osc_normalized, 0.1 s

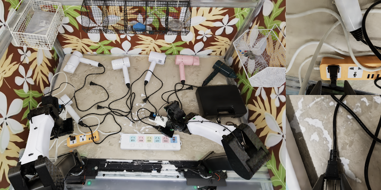R 201 -100 24, 16 44 -88, 93 -37 -2, 24. L 148 358 90, 4 2 -100, 28 -96 0, 35. Camera -119 -17 898, 52 2 -86, 2 -100 -1

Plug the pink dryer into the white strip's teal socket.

[0.005, 0.011, 0.089, 0.011, 0.002, 0.011, 1.00, -0.011, -0.031, 0.032, -0.013, -0.035, -0.034, 0.24]
